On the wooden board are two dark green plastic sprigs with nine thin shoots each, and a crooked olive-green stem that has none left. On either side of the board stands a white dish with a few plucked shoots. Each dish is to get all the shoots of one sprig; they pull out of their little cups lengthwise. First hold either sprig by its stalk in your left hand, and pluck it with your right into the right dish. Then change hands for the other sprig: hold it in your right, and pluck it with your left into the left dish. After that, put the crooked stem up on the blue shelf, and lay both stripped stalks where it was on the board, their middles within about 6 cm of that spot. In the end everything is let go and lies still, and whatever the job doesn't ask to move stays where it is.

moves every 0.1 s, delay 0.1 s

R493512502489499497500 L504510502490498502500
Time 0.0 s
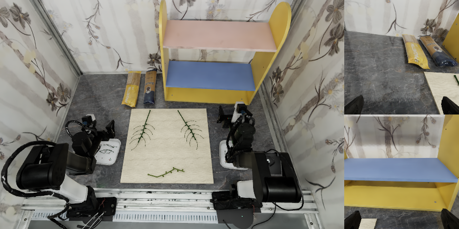C558 R561678375501503600600501499095 L410696369513521597598483490095

R485525504478498493500 L508519505480496505500
R469533501467494490486 L521521505471498509487
R459538497460492487486 L530520503466500512487
R452547493454490487481 L538526499459501513481
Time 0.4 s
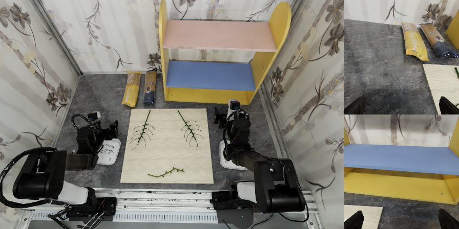C558 R551682376494525597600495508081 L418698372514539591599486491083

R451555490450490486488 L541532494454502514488
R452554488450490487483 L542529494454502514481
R452549487451491487489 L542526493455502514487
R450542484452489489483 L541524492456503515481
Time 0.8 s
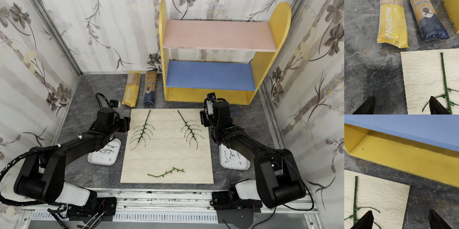C558 R534692378486560579597492524062 L434700376515567573599493486062

R447535483453488490488 L541518493458504515488
R451530486458489491484 L540513495463504512484
R454527487462490492490 L539509495468505509490
R465518492473493495491 L532506495477504506491
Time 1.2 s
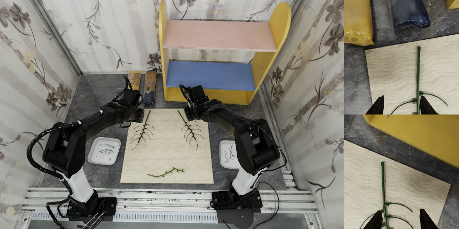C558 R513701381484588544591496541038 L454703382510590543598499479039

R474509497482495498495 L527501498485503503500
R492514495491499497500 L508512496492501502500
R504522497497502496500 L495521497496501502500
R507521494498502496500 L491521496497500502500
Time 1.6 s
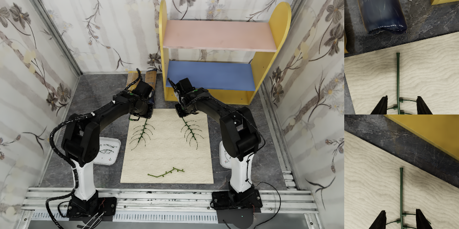C558 R507703383484592534589499545034 L460704384510593535597499476035

R505517495498501497500 L494515497
R502508498 L497507500
R500505499 L498505500
R501506497 L497505499
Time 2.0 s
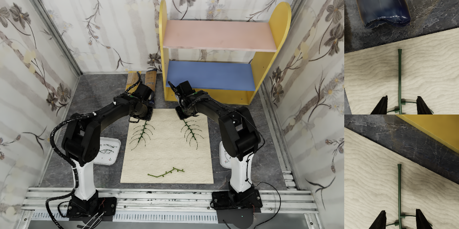C558 R508706383485593534590498544034 L459707383509594534597499476035

R502506497 L497505498
R502506497 L497505498
R501506496 L498505497
R501504497 L498504497
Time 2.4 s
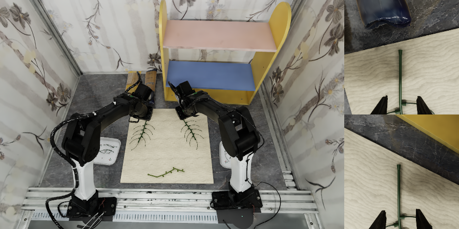C558 R508707383486593534590498544034 L459708383509594534597499476035

R501502497 L499503497
R501501498 L499501498
R501501498
R501501498
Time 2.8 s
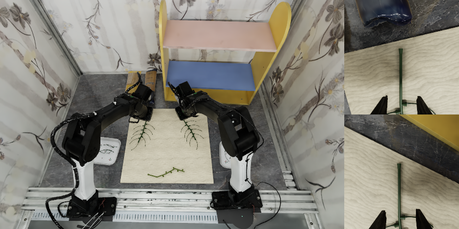C558 R508708382486593533590498544034 L459708383509594533597499476035

hold
hold
hold
hold
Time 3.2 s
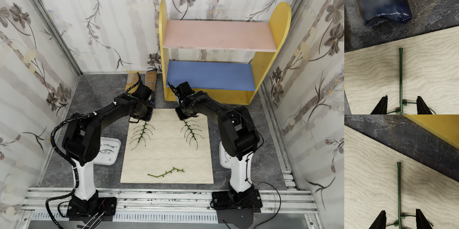C558 R508708382486593533590498544034 L459708383509594533597500476035

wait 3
R499503501 L501506502501499499500
R497507502501500501500 L501511504
R497511502 L501516505502498499500
R496513503 L502516507503498498500
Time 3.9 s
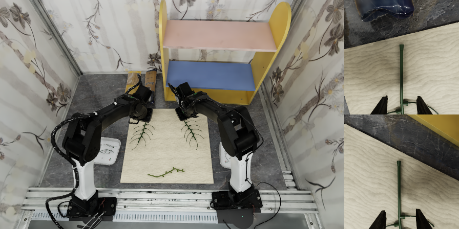C558 R508709381487594532590498544034 L458711382508595532597500476035

R495510505 L502513507503498498500
R495508506503499502500 L503509508503498498500
R495507506503499502500 L503506508503498498492
R496507506503500502500 L502507506503497498492
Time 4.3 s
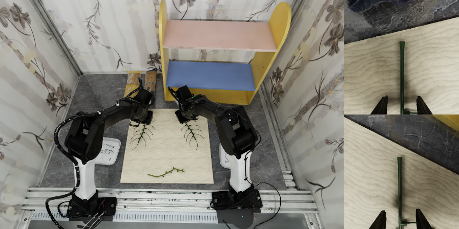C558 R508714381487594531590498544034 L458716382508595531597500476032

R496507505502500502493 L501505504502499499483
R496507504502500501493 L501504504502500499487
R497505504502500501484 L502504503502500499478
R497503503502499501487 L503504502502500499485
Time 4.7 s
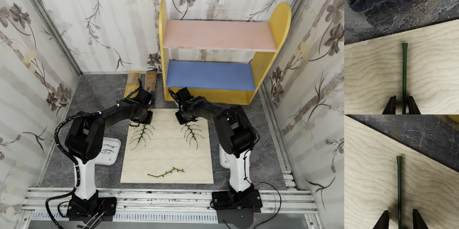C558 R508717381487594531590498544021 L457717382507594532597501477004

R498501504502500501478 L504504501
R500501504501500501485 L504504501
R501501503 L505504501
R501501503 L504504501
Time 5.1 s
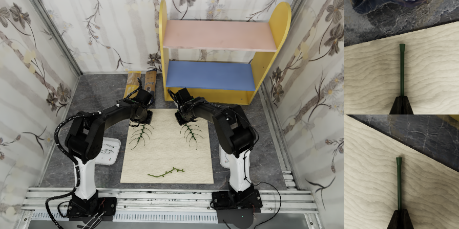C558 R507717381486594531590498544003 L457717383507594533597501477003

R500501503 L504504500
R500501503 L504504501
R499501502 L505504500
R499501502 L505504500
R499501502 L505504500
R499501502 L504504501
R497485499501494500497 L504490500501503498498
R495468496501489501497 L503476500501505498498
R495466480500473501497 L506466497501516498498
R494465466499460502497 L508457496501526499498
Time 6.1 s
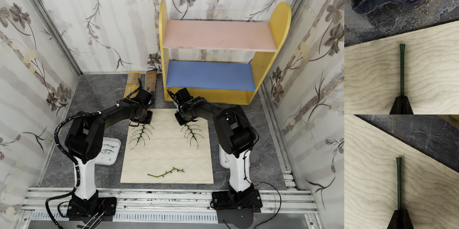C558 R507717379485594529586498552003 L457716382507595531596501473003

R494467454501446504497 L514457495504543498498
R495473447502438505497 L519458497507556496498
R496479443501435505497 L518470493506564495498
R495482441501434505497 L517481490503567495498
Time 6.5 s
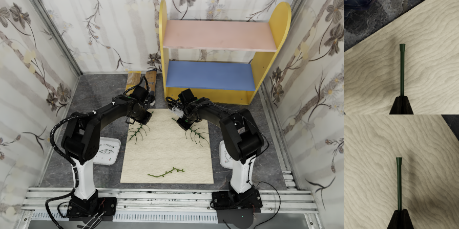C558 R506712367470594517548500588003 L459712379520596522576499435003

R495481440500435505497 L516483488502568495498
R496480439500436505497 L515487485500567495498
R496487444499444505497 L513491482499565495498
R496495447498451504497 L511492479498563495498
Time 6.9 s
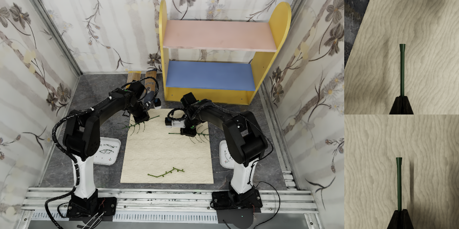C558 R505712355465594500498499600003 L461709378531595508531498405003

R495503462498469504497 L511496484499554495498
R495509476499483504497 L513500488499546495498
R497508486498494503497 L512511492499529496498
R497506490497498502497 L511518494499515496498
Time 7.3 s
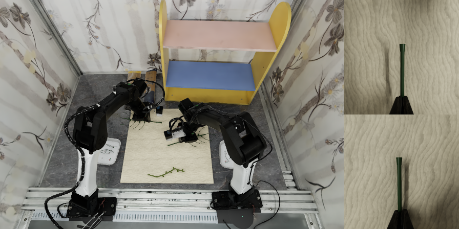C558 R504715347465593490468498595003 L464711376533594491481497402003

R497502490496499501497 L509515495499506497498
R498500489496499501497 L509511496499502497498
R499500488495499501521 L509507497499501497498
R499499487495499501521 L508505496499501497498
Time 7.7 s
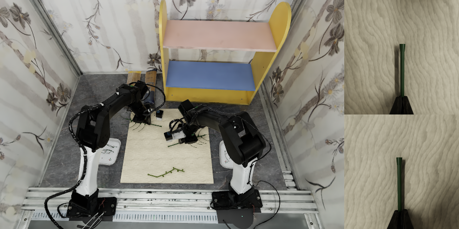C558 R504717347464593491468497595006 L464715376532594488474496403003

R498487489495499501516 L508503494498501497522
R500476487495499500500 L508501493497501497522
R502468486494502499500 L508489495498501497516
R503462486493506499500 L509480496499501497500
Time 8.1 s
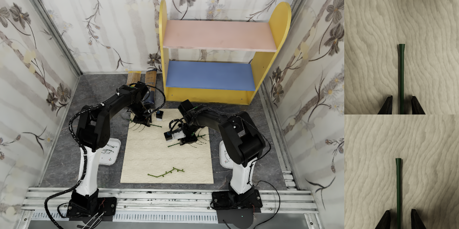C558 R504717347464593490468497595023 L464717375532594488474497403023

R521458484493524495500 L509474496499501497500
R538458481492540490500 L510470497500501496500
R558460477492558487500 L512467497501498495500
R571466475492571486500 L515465496501495494500
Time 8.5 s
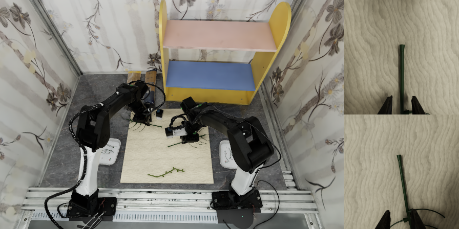C558 R508708345466594496489501599023 L464714375532594488474496403024

R578471471491579486495 L523464495503491489500
R578472469492583486495 L531462495506488485500
R574473470492585489495 L540463489508485479500
R570474469493585491500 L548465489509482475500
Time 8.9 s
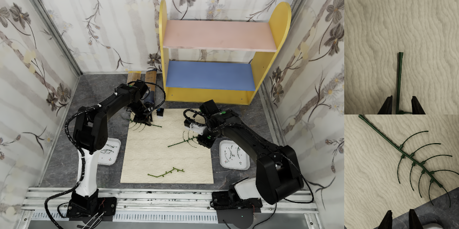C558 R529698339480597513560502580019 L466711373537592490482497402024

R560477473495586496500 L553467486509479472505
R551480475497585501500 L557466486509477469505
R544483477500586505500 L557465483509476468505
R541485479503586508500 L556463483509476467500
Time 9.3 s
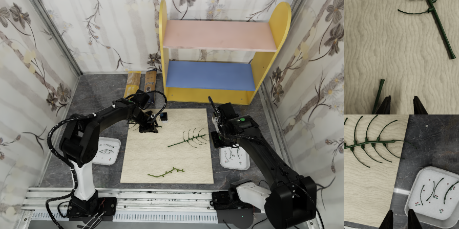C558 R546691334497597523600503500017 L477710360554584503505501400029

R538482481506586510500 L551463486509476469500
R537479482508586510500 L547464488510476471500
R534477483509585511500 L539468491509480476500
R532476485510586512500 L532471492508483480500
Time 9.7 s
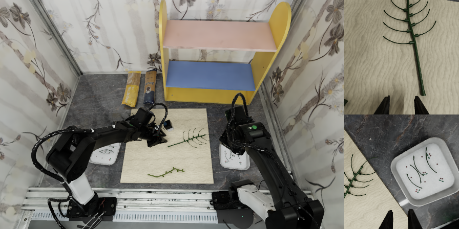C558 R554687331506596528575514436017 L486710350566574515523499403030

R526476490509566509500 L526470497508488484500
R521477492509546506500 L522471499509492487500
R512493494503523501500 L514484502507498491500
R505508496499507498500 L507499503504502494500
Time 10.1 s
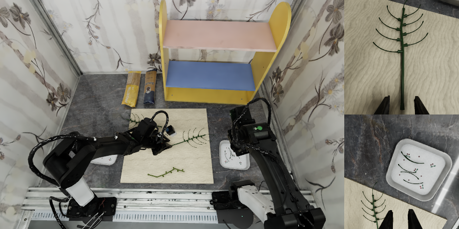C558 R560683331514595528524524406017 L491711344569569522533498406030

R503509496498502497500 L505499505504503495500
R504505495 L507496504503503495500
R504497496 L508490504504502494500
R504494495 L510486505505502494500
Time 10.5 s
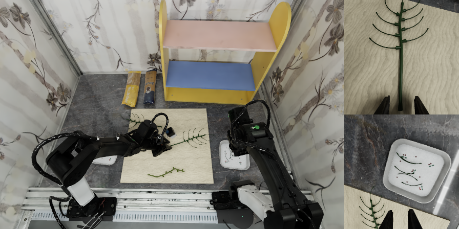C558 R560686331515596525520522405017 L491714344569569522532498405030

R505494494 L509486505505502494500
R505494494 L509487504504502494500
R505495494 L508488504504502495500
R503497495 L506491503503501496500
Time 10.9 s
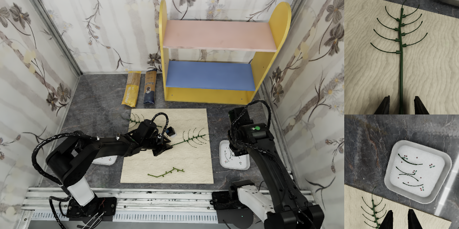C558 R561685331516595527520524405017 L492712344571566522531499405030

R502498496 L504494502502501498500
R501499498 L502496501
L501498500
hold
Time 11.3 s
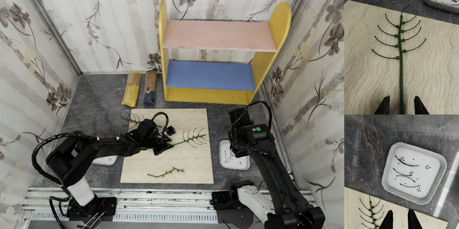C558 R561685329517595526520522405017 L493711345573565523530499405030

R499498502
R499498502
R499498502
R499499501
R500499501
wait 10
L500501501501499499500
L499505502
L498508502
L497512501
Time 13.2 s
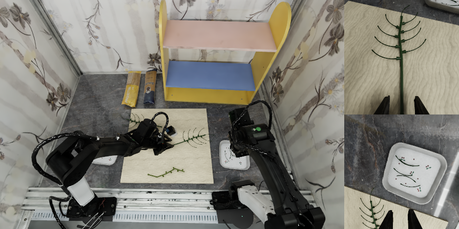C558 R561685330517595526520522405017 L493710345573564523530500405030

L497517500
L496523498
L494527496
L493528495
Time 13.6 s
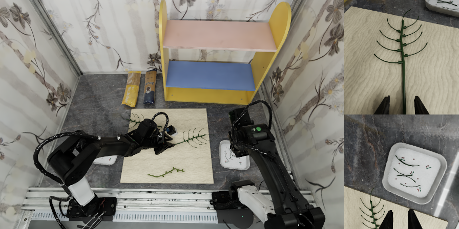C558 R561685330517595526520522405017 L494711346574562524530501405030

L493524495498499502485
L493521496498499502485
L494518496498499502476
L494517496498499502484
